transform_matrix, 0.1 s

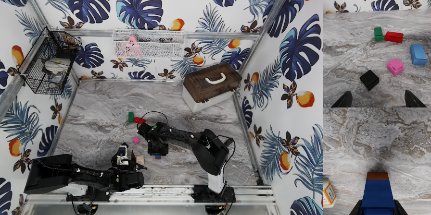R 189 -26 53, -4 -2 -100, -1 -100 2, 37. L 182 143 80, 94 4 -34, 3 -100 -4, 68. Camera -123 -25 946, 57 -2 -82, 1 -100 2
right matrix: 0.999 -0.006 -0.040 0.189 -0.007 -1.000 -0.017 -0.026 -0.040 0.017 -0.999 0.053; gripper: 0.037
left matrix: 0.346 0.030 0.938 0.182 -0.026 -0.999 0.042 0.143 0.938 -0.039 -0.345 0.080; gripper: 0.068

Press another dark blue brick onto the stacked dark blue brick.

right matrix: 0.999 -0.006 -0.042 0.190 -0.007 -1.000 -0.023 -0.025 -0.042 0.023 -0.999 0.062; gripper: 0.050
left matrix: 0.346 0.031 0.938 0.182 -0.026 -0.999 0.042 0.143 0.938 -0.039 -0.345 0.080
